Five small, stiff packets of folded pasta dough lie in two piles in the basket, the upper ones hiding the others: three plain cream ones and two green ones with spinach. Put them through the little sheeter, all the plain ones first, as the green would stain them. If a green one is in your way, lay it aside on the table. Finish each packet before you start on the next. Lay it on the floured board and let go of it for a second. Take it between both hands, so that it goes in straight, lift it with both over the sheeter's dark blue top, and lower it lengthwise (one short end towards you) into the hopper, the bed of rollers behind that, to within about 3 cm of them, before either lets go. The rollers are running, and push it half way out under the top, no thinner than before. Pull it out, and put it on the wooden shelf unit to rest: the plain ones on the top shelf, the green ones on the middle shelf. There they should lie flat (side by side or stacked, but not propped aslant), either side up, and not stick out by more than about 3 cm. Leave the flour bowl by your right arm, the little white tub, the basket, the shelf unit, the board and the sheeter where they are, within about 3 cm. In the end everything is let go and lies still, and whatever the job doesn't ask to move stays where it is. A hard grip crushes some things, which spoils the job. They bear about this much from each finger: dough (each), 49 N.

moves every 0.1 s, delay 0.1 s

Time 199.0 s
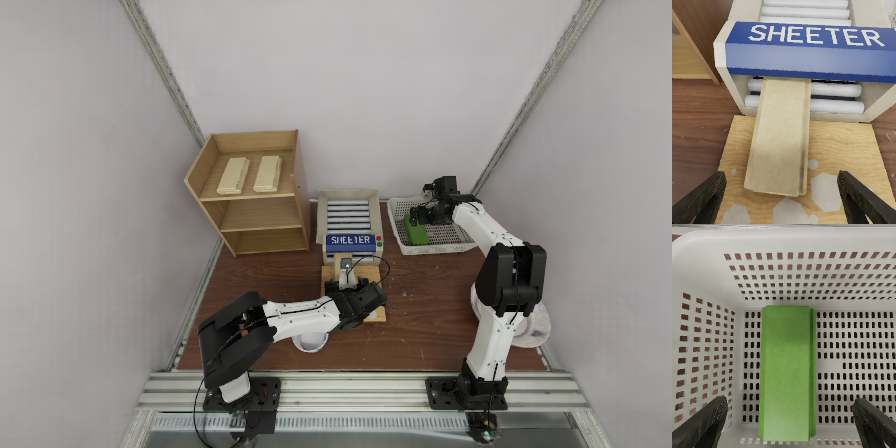C550 R583666396496586551600501506089 L506674339491557582600501510089

hold
hold
hold
hold
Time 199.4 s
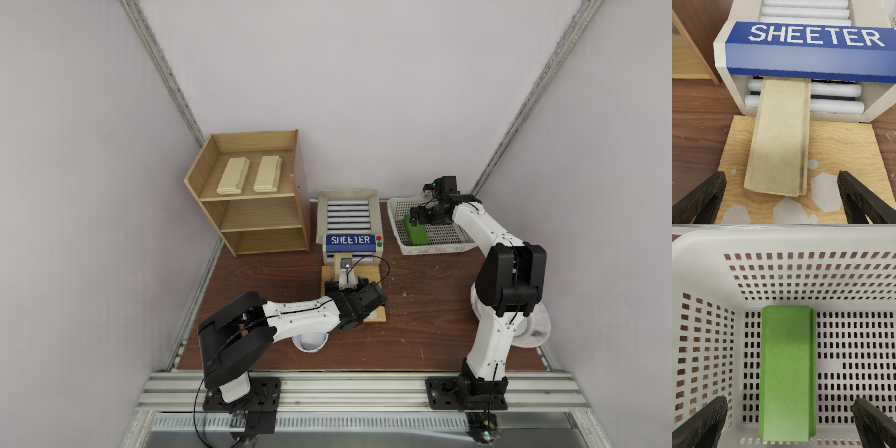C550 R583666396496586551600501506089 L506674339491557582600501510089

hold
hold
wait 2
L500502503502500500500
L499504505504500500500
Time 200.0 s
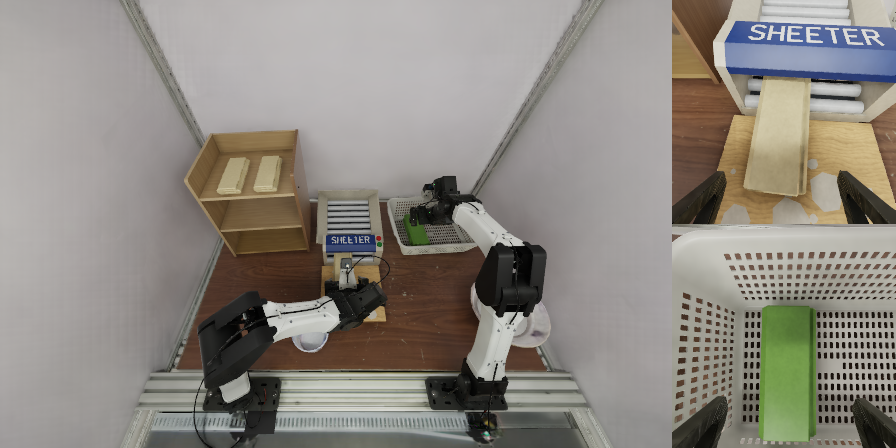C550 R583666396496586551600501506089 L506674339492557582600501509089

L498509510507500500500
L497510515510500501500
L496510522515499501500
L496508528519498500500
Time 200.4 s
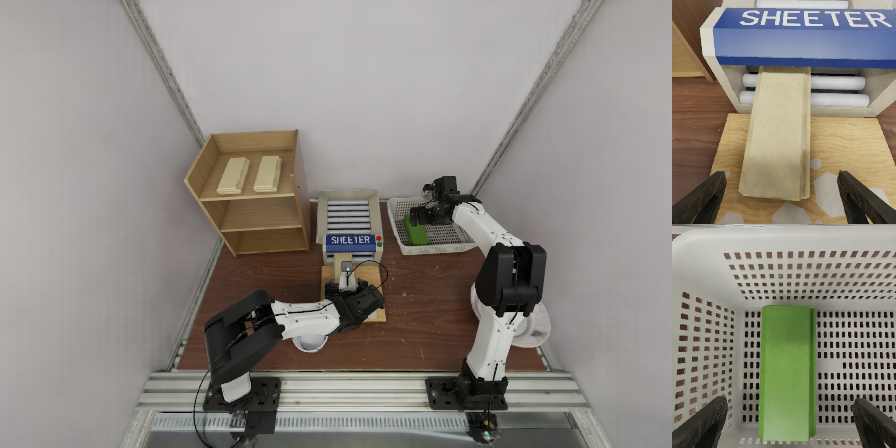C550 R583666396496586550600501506089 L506680340492554584600504507089

L497508530518498499500
L499506529515498497500
L501501526512498496500
L501498521509498495500
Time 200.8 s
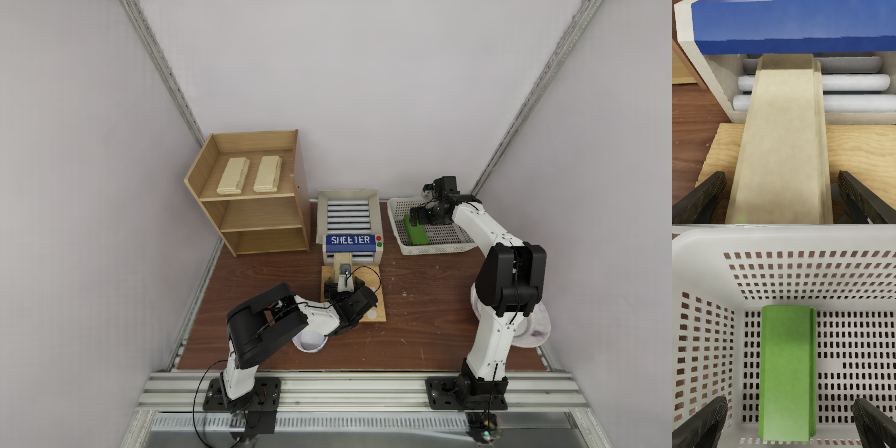C550 R583666396496586550600501506089 L504688347491544589600505507089

L500495514507498496500
L500493509506498497500
L499492506504498497494
L498494505504498498494
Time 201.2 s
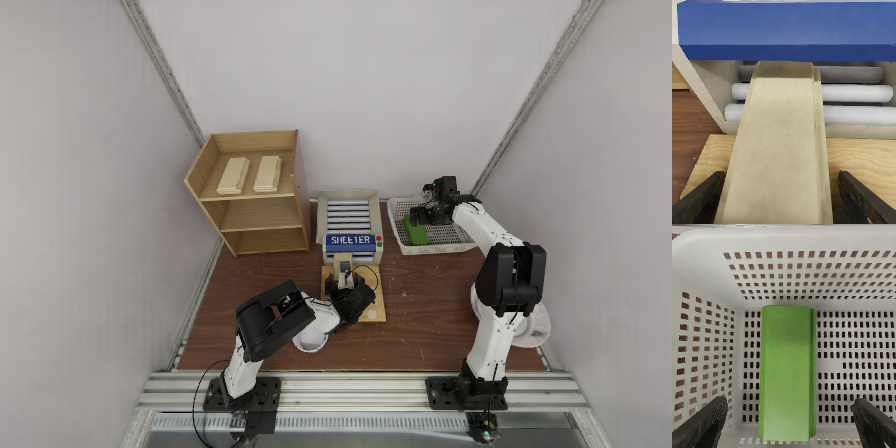C550 R583666396496586550600501506089 L505688350493541591600503507088

L497495504503498498489
L497495504503498499489
L497496503502498499489
L499497502502499499489
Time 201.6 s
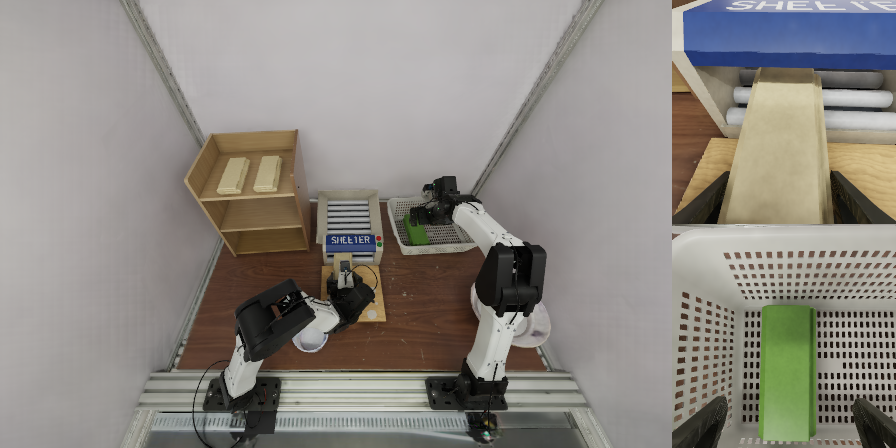C550 R583666396496586550600501506089 L504687350491540591600502508073

L501498501501500499489
L500498501501499499489
L500498501501499499494
L500498501501499499494
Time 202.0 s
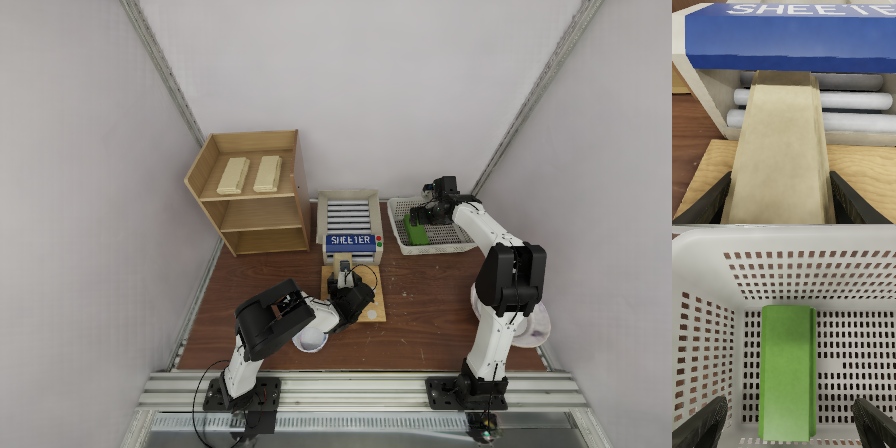C550 R583666396496586550600501506089 L505687350492540591600502508071

L502497496501499499494
L504495491501499499504
L508492484
L509490478
